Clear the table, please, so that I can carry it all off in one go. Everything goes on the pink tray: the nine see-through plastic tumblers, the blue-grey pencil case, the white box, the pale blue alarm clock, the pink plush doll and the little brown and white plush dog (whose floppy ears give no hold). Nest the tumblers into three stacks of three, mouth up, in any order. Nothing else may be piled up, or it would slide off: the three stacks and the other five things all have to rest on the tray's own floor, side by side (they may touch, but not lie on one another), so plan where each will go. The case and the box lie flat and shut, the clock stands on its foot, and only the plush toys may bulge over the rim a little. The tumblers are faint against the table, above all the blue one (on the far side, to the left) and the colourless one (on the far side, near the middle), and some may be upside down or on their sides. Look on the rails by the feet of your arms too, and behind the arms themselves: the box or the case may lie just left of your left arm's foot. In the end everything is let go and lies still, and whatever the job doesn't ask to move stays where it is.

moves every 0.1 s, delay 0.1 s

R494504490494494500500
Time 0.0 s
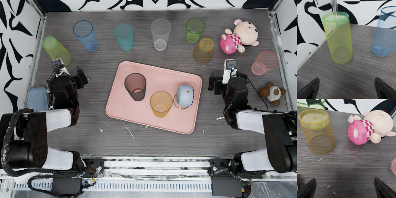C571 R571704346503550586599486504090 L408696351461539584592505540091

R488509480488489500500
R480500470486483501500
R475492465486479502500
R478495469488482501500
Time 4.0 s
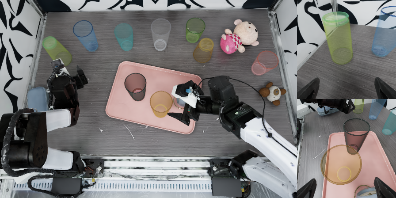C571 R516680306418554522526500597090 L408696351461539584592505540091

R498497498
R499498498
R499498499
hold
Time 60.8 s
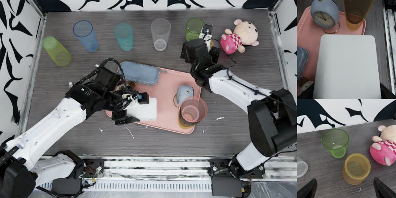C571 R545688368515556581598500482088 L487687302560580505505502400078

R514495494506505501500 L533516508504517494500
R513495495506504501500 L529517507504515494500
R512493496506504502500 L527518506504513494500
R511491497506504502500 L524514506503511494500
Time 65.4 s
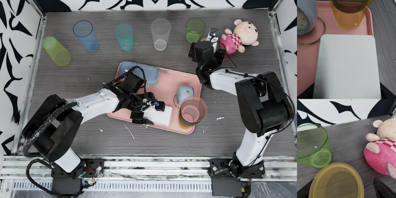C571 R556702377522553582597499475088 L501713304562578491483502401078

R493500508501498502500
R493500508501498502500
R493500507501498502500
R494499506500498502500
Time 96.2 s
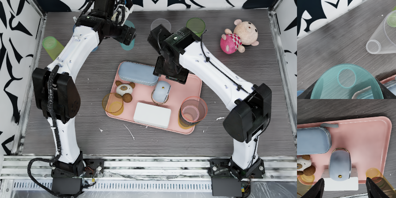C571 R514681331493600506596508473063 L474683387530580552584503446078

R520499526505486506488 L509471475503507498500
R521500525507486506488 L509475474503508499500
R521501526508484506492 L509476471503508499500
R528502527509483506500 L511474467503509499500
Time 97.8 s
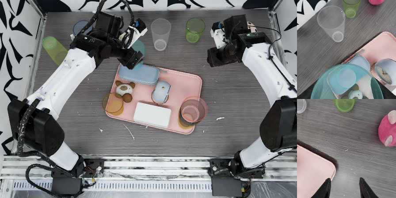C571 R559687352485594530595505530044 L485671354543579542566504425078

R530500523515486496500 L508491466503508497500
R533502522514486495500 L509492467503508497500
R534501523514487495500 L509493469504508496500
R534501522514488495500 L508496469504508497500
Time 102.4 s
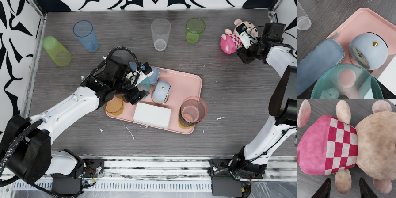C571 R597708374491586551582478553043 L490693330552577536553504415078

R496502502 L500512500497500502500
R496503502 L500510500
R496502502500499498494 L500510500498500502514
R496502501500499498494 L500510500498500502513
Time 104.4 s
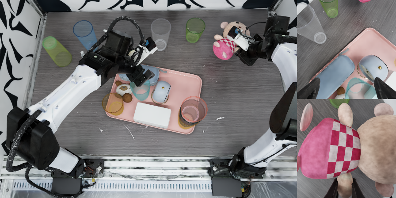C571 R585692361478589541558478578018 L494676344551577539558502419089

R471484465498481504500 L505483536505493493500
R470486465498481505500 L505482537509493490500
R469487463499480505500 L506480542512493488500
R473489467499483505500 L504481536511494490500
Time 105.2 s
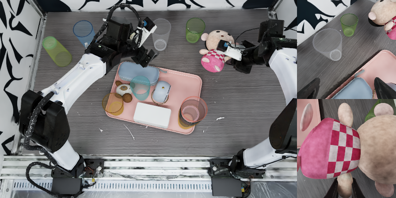C571 R572686349466588532528477593018 L497674364556563554567503426089

R463488457500479505500 L501496529508494492500
R465490457500480505500 L501498527507494492500
R466492457499481505500 L500500527505495494500
R468494457498483505500 L500502526504495494500
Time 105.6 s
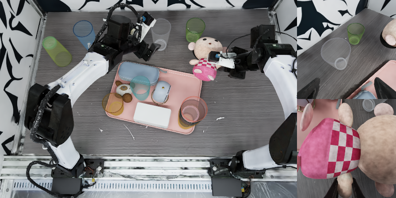C571 R563684341461588528510474596018 L499674372557556560571503429089

R476494466498488505500 L500498520504496496500
R479495468497490505500 L502491520504496496500
R481497470497491505500 L503486521505497496500
R480497470496491505500 L503486522505497496500
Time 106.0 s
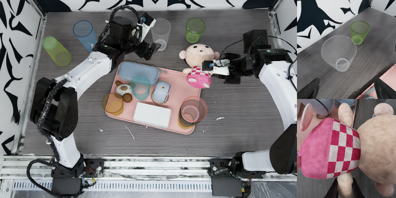C571 R557683336458587524499473596018 L499679376557556560572502431089

R483497473496493505500 L502489518504497497500
R486497475496495505500 L501491515504497497500
R488499475496496505500 L502490514504497498500
R488500475496497505500 L503489514504498498500
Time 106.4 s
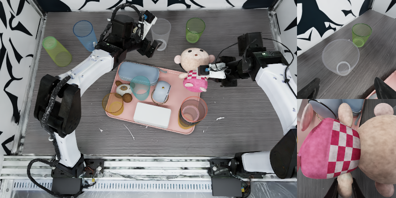C571 R553683333457587521494473596018 L501680379557554561572502431089

R488500477497497505500 L503489514504498498500
R488500479497498505500 L504490513503498498500
R489499481497498505500 L504490512503498498500
R491498483497499505500 L503489511503498498500
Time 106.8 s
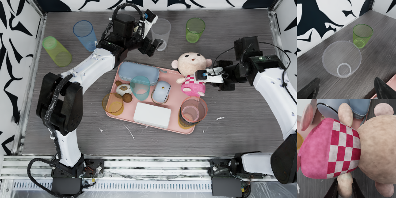C571 R551684329456588519492474596018 L501680380557554562572502431089

R493497486497499505500 L502489510503498498500
R494497487498500505500 L501488509503498498500
R495497487498500505500 L501488508503498498500
R495497487498499505500 L501488508503498498500
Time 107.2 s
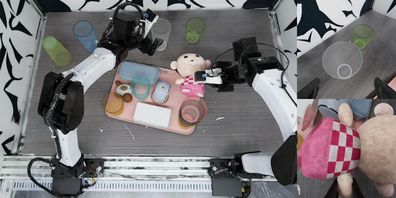C571 R550684329456587520492474596018 L502681381557554562572502431089

R495496487497499505500 L501488508503498498500
R495496489497499504500 L500489507503498498500
R497498491497499503500 L500493505
R498501492497500502500 L499498503
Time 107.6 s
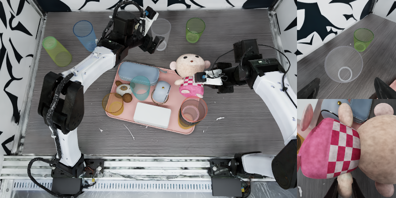C571 R549683327453586519492474596018 L502678382558552563573502432089

R499502495
R500501497
hold
hold
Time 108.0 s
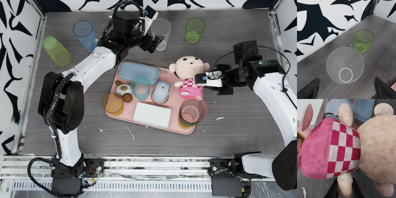C571 R549683325452586517492476597018 L502678383557551564574502432089

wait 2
R500507504502500500500 L502506503
R500514506503500501500 L503513506
R499528507503500503500 L508522511
R498537508504500504500 L512529515
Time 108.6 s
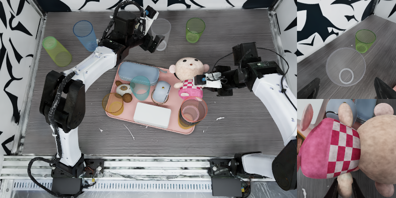C571 R549686324451586517493477597018 L503680384557551564574502432089

R498541509504500504500 L514523517
R498542511503500503500 L515516517
R500534512503500503500 L515505513
R500528512504501503500 L515499510
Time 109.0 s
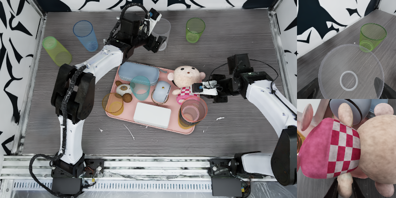C571 R548699323449585515492478597018 L506689390557552564574502433089

R501520511504501502500 L512499508
R501517509503501502500 L510501507
R502512508 L506504503
R502510506501501501500 L503506499497500501500
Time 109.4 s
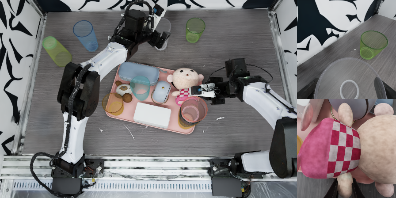C571 R547705323448583517493476597018 L510687394558549566574503433089

R502508505 L502507496497500502500
R502507505 L501507496497500502500
R502507504 L501507496497500502500
R502508503 L501507496497500502500
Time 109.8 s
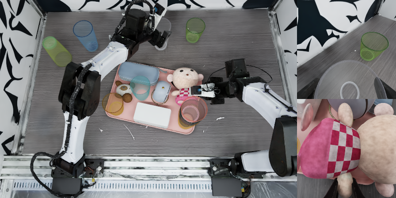C571 R547706324447583518493475597018 L510687395557549566574503433089

R502508503 L501506497497500501500
R502507502 L501505498
R502504502500500500521 L500504499
R501501501500500500521
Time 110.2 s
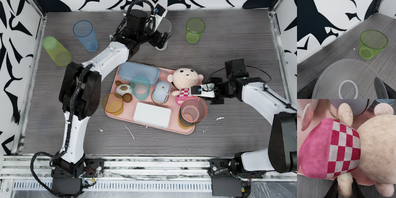C571 R548708325447583517494476597021 L511688394557551565574502433089

R501501501500500500514 L500500501500500500494
R501502500 L501498501500500500494
R505498494498499499500 L501499501500500500488
R508494488496498499500 L501499500500500500488
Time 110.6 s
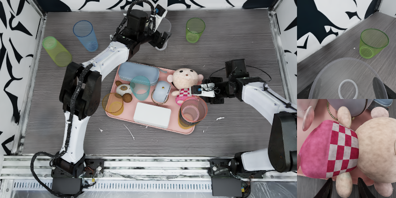C571 R548708325446583518494475597038 L511689394557552564574502433084

R512488485496497499500 L500494499499500501488
R513480485497497499500 L499489497498500501494
R514469491500498500500 L498478489497500502494
R514464496501500501500 L498467481498500501494
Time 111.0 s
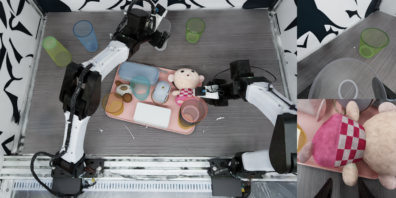C571 R552706321447584514494480598038 L511689394556553563574502433083

R512467507501504503511 L498458471497500502504
R508472515501507504511 L498448463497501502500
R504478517501508505506 L498445465
R502482524499512506527 L497444466500501500500
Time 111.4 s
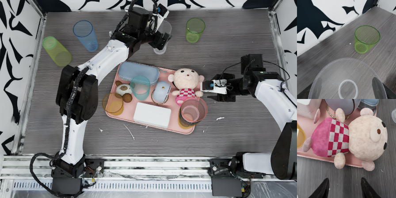C571 R556698325446582519499477597049 L511683387554559560574500433083

R502484531498515508527 L495449466
R502485536499516508514 L495457467498500501500
R502485540499518509514 L494456465499501501500
R501484542499519509514 L494453464501501500500
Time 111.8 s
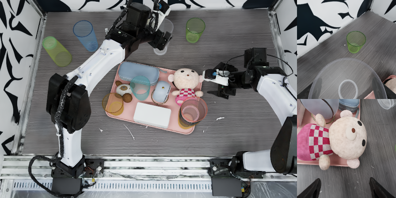C571 R556695332443579525514479597079 L511671379554561558573500432083

R501485538499517508507 L493456469
R500484542500519509500 L491455468504501497500
R499483546500521511500 L489457466505501497500
R499485538501517509500 L490468472504501497500
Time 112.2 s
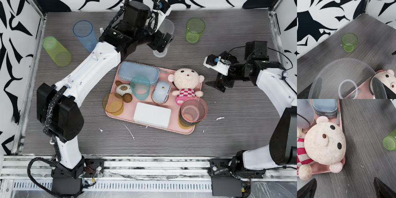C571 R556693342442575533532484593089 L510662371555560558572501431083

R499483542503518509500 L489468470506501496500
R499480546504521510500 L488468467507501496500
R499482540504517508500 L489473473506501496500
R500481545506519509500 L488467472508501495500
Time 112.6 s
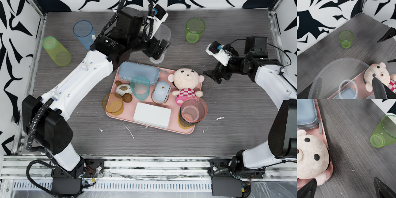C571 R556692351442570542550490586089 L507658362555560557572501430083

R499480548507521509500 L485467469509501494500
R498481553508523510500 L479474460507501495500
R498482555509524510500 L478475458508501494500
R497483556509523509500 L478475460508501494500
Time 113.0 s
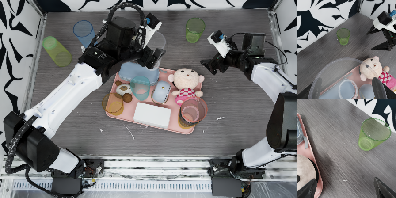C571 R555692361443564552565496576089 L502655351557558558571501430083

R497483555509522508500 L479479462507501495500
R498481545509517506500 L486482474506501496500
R498480542509516505500 L488486477506501496500
R497481540508515505500 L489491479505501497500
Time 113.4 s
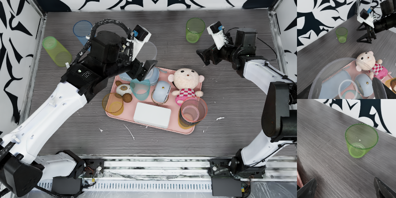C571 R553693372448559561577501564089 L495651341558555560571502430083

R496482541508515504500 L488494478504501497500
R496483535508512503500 L491490482505501497500
R497483530508510501500 L493491486505501497500
R497483527508507500500 L495495489504501497500
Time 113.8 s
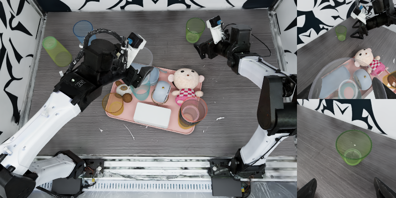C571 R551694379451557566583505556089 L492651336558554560571502430083

R496483526508505499500 L496498492504501498500
R496484524508504499500 L497498493504501497500
R496485523508504499500 L498495494505501497500
R496485522508504498500 L498493494505501497500
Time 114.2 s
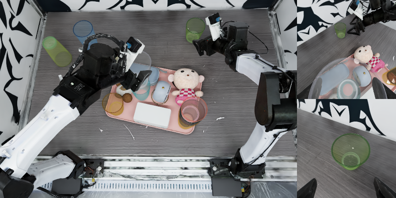C571 R550695383452557567584506554089 L491654334558556559571501430083

R495485522508503498500 L498491494506501496500
R496483519508503498500 L499490495506501496500
R497482516508503498500 L499490496506501496500
R499482514508503498500 L500488497505501497500
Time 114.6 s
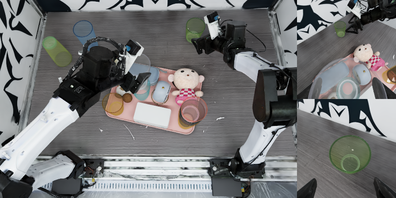C571 R550696385452556567584506554089 L490656333558556559571501430083

R499482514508503498500 L500488497505501497500
R499482514508503498500 L500488497505501497500
R499482514508503499500 L500488497505501497500
R498484512507503499500 L500489497505501497500
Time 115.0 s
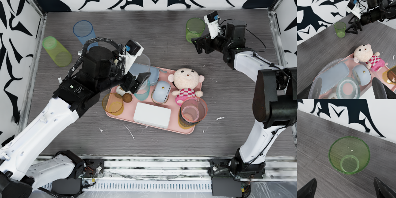C571 R550695386453556569584504554089 L490655333558555560571501430083

R499489509505502499500 L500493498503501498500
R500494505503502500500 L501497500
R501498502
L501502500
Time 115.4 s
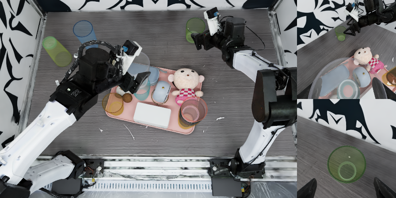C571 R549691389455552573585500552089 L490652332560551562571502430083

R500502499 L501502500
R500503498 L501502500
R500503498 L500503500
R500503498 L500502500
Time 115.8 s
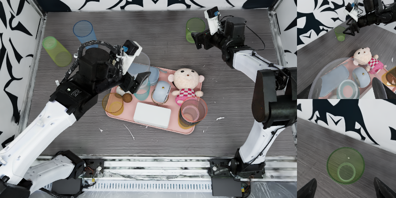C571 R549691389456551573586500552089 L491652332560551561571502429083

R500503498 L500502500
R500503498 L500502500
R500503498 L500502500
R500503498 L500502500
R499510501 L500509500501500500500
R498516504 L500515500502500499500
R494525511 L499528498
R490528516 L499531498503500498500
R490516516 L500517499505500497500
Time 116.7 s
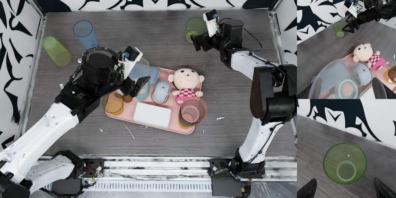C571 R549698390456554572586502552089 L490661331559554560570501429083

R490502519503500500500 L501510502506500496500
R492490521505500500500 L503504504507500496500
R492488522505501500500 L502507503506500496500
R493493518503501500500 L502509502505500497500
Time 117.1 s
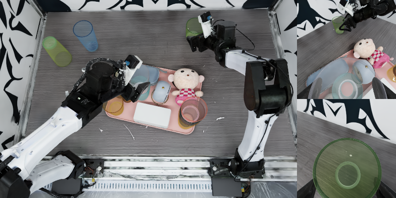C571 R546703394455554571585502552089 L489669330560552561570502429083

R493497513 L502508503504500498500
R495497512 L502507503503500498500
R497496509 L502504503
R497496509 L502504502
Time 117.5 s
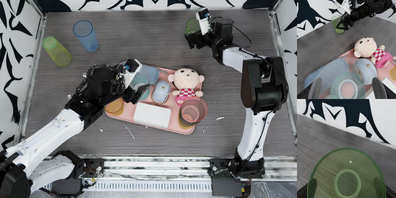C571 R544703397455553572585502552089 L489673330561550562570503429083

R496497509 L501505502
R495497510 L501507502
R496498507 L501507501
R497498505 L501506501
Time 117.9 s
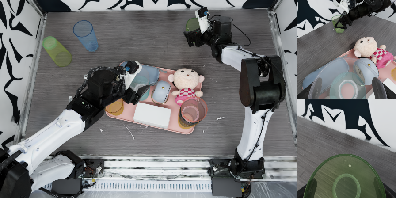C571 R543703400455552573585501552089 L490675330561549562570503429083

R498498505 L500505501500500500500
R498498505 L501504501
R498499504 L501503501
R498499502 L500502501
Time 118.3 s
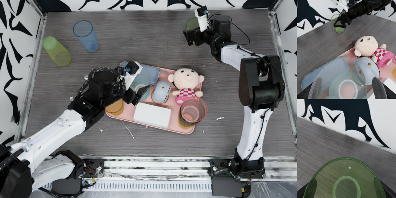C571 R543703401455552573585501552089 L490676331561549562570503429083

R499499502
R499499502
R499499502
R499499502
hold
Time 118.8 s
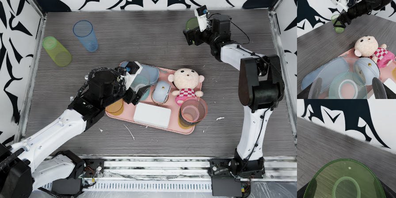C571 R543702401455552573585501552089 L490676331561549562570503429083

hold
hold
hold
hold
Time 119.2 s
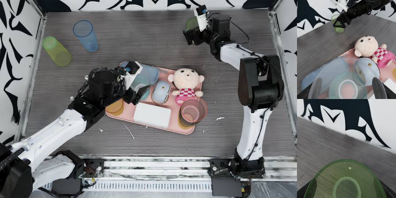C571 R542703401456553572586501552089 L490676331561549562570503429083

hold
R500498500501499500494 L500502499499500501514
R500498501501499500494 L500502499499500501508
R500498501501499500488 L500502499500500501506
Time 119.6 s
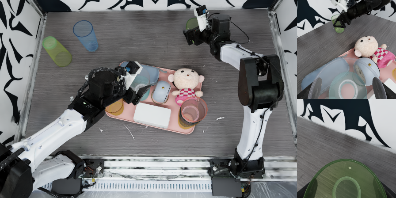C571 R542703401456553572586501552085 L490676331561549562570503429086

R500499501501499500488
R500495497499499500488 L497500497497499502500
R501490494496499499494 L496498494494499504500
R500475492495500499494 L495485493494499504500
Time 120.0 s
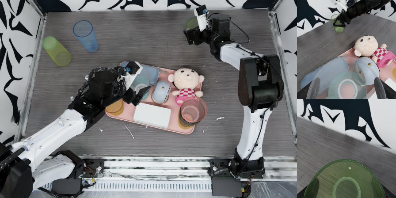C571 R542703401456553572586501552081 L490677330561550562570502429089

R499459489495500499494 L497467495496499503500
R493440485497500500504 L499448499501500500500
R487421483502500500500 L499442500503501498500
R488429489505501500500 L497460498
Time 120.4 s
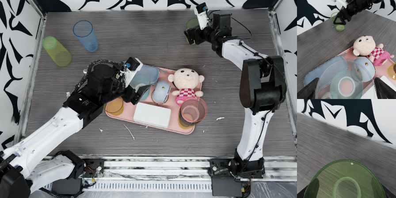C571 R542698398456560567586505552081 L490670330560553560570501429089

R485436487505501501500 L491475497
R485448484504502501500 L485485497500501500500
R486456482 L482485500
R482452479503501501500 L474482503503498499500
